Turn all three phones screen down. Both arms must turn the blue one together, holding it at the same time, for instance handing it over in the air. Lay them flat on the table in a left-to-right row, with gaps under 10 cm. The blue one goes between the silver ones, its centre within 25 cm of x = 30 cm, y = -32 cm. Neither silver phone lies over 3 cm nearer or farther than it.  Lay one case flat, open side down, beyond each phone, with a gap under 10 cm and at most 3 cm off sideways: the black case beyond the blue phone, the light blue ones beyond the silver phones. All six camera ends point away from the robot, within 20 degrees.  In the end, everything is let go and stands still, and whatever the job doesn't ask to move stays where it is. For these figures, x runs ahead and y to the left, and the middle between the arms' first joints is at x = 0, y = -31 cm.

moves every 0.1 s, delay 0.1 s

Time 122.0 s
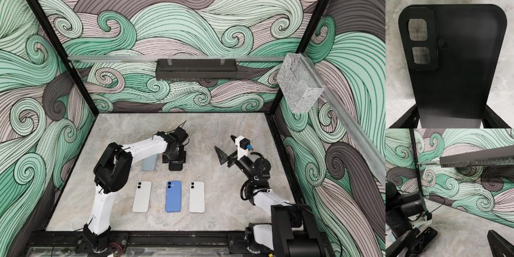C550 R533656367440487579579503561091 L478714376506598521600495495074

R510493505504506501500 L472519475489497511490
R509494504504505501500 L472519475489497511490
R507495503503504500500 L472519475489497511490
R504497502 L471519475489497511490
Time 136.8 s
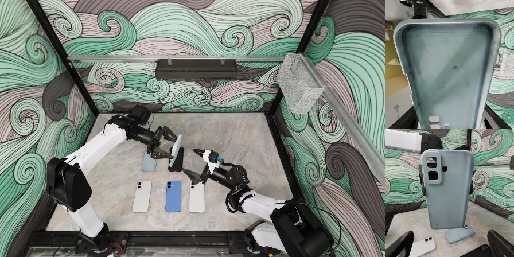C550 R496655345411484543543501590092 L486644349592522468533500594073

L504494497498502497490
L504494496498502497490
R496500502500499500500 L502497498499501498490
R493500504 L500500500500500500490
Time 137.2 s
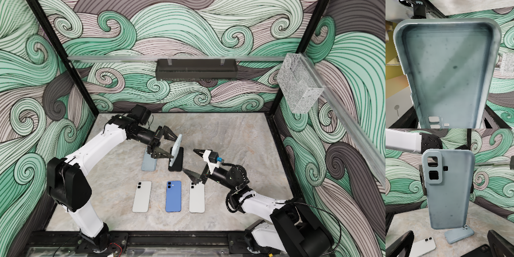C550 R496655345411483543543501590092 L487644349592522468533499594073

R485500507499497499500
R480502509498496498500
R477502510499496498500 L501500498
R476504510498496498500 L501500497
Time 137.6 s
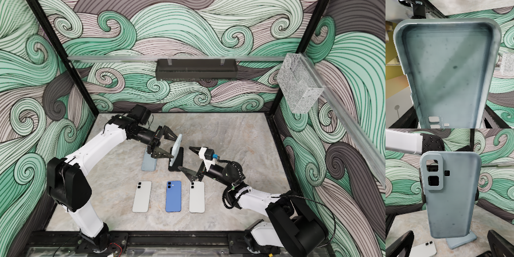C550 R490653347410483539539501592092 L487644349592522468533499594073

R479505509498496498500 L501500498
R481503508499497498500 L501500498
R485503507
R486504505499498498500 L501500498
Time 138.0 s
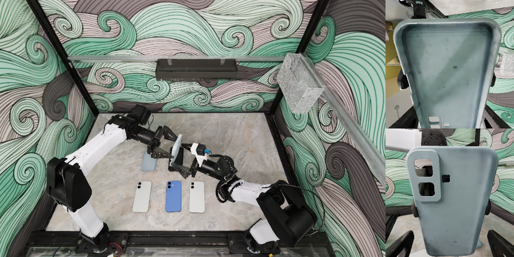C550 R483652350408483535535501594092 L486644349592522468533499594073

R491506505 L501500498
R494508505 L501500498
R497509504
R497510504498500498500
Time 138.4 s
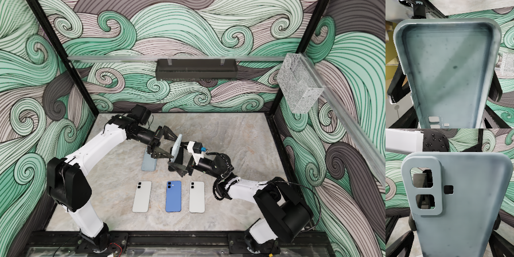C550 R481651350407482533534500594092 L486644349592522468533499594073

R498510504498500498469
R498509503498500498469
R499506502499500498483
R499506501499500498488
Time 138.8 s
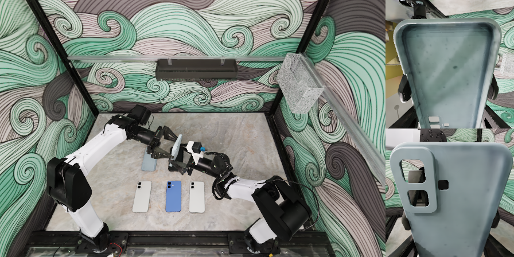C550 R481652351408483535535501594074 L486644349592522468533500594073

R499506501499500498488
R499506501499500498488
R499506501
R499506500
R499506500
R499506500
R499506500
R499506501
R499505500
R499505501
R499505501
R499505501
R499505501
R499505501
R499505501
R499504501
R500504501
R500504501
R500504501
R500504501
R500504501
R500504501
R500504501
R500504501
R500504501
R500504501
R500504500
R500504500 L500499500500500500521
R500504500 L500499500500500500521
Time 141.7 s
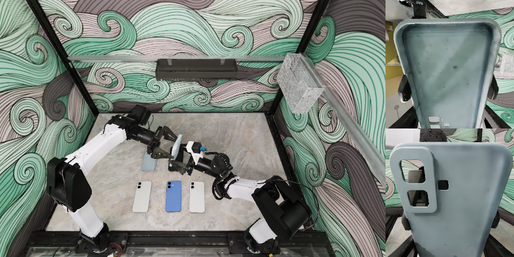C550 R481653351408484535535501594074 L486644349592522468533500594078

R500502500 L500499500500500500515
R501494499
R502490498503500503490
R502489498503500504490
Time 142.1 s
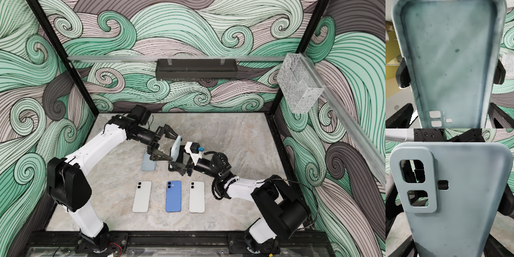C550 R481656352407489535535503594074 L486644349592522468533500594093

R504489497504500504490 L495498502500499500500
R506489496504500504490 L490497504500497500500
R510491495502500503490 L478494509502492499500
R514493494500500503490 L467492514503488499500
R516497497494502500490 L440492528503479499500
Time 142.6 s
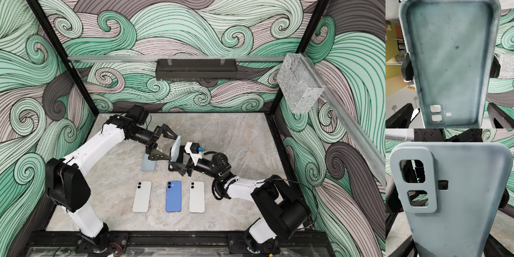C550 R481657352407490535535504594074 L481643351594522474527500596093

R517498499489504498490 L421493541503472499500
R516503503482507495490 L408499550501468500500
R516512507475510492490 L406502550500468500500
R517522514468513488490 L426504539500475500500
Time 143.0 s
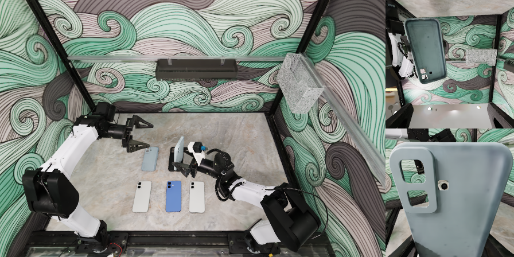C550 R485660351408502539539515591074 L453640367597522509492497600093

R518525519464516486490 L444503530500481500500
R520529521461519483490 L470503517500490500500
R523535520459521480490 L488504510500496500500
R525540518458523477490 L496504506
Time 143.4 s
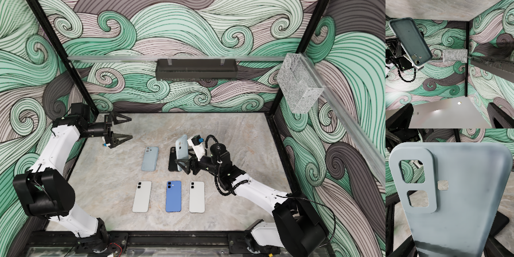C550 R489668357418534546557536574074 L439640373595521524476497597093

R527547518457524474490 L497504505
R529554517457525471490 L497504505
R531555515458525469490 L497505505
R532551512461524468490 L497504505
